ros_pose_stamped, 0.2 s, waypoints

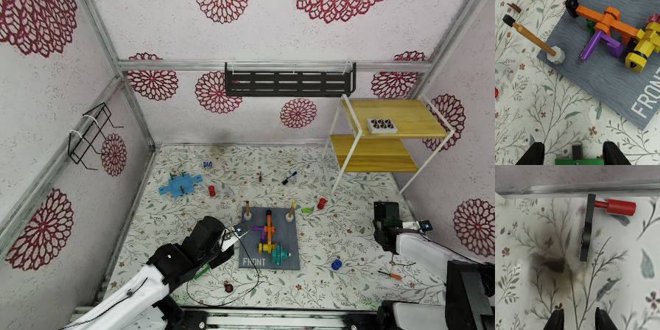R 278 -415 59, 40 -57 -72, -92 -21 -34, 27. L 210 154 139, 56 -34 -75, -78 -52 -35, 44. Camera -74 76 833, 65 2 -76, 2 -100 -1
right_pose: {position: {x: 0.2785, y: -0.4147, z: 0.0590}, orientation: {x: 0.688, y: -0.621, z: 0.366, w: 0.083}}
right_gripper: {position: 0.0275}
left_pose: {position: {x: 0.2098, y: 0.1537, z: 0.1387}, orientation: {x: -0.798, y: 0.490, z: -0.350, w: 0.003}}
left_gripper: {position: 0.0437}

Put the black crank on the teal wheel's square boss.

right_pose: {position: {x: 0.2818, y: -0.4318, z: 0.0625}, orientation: {x: 0.643, y: -0.653, z: 0.386, w: 0.108}}
right_gripper: {position: 0.0268}
left_pose: {position: {x: 0.2099, y: 0.1537, z: 0.1387}, orientation: {x: -0.798, y: 0.490, z: -0.350, w: 0.002}}
left_gripper: {position: 0.0427}
